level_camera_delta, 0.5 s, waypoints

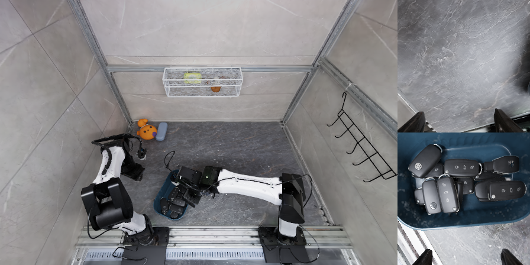R -36 741 266, -29 94 16, 44 -1 90, 67. L -323 761 361, -1 100 -1, 92 0 -38, 68. Camera 887, 0 76 65, 100 0 0

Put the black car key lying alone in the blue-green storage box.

R642519480482498464501 L500500500501499500501
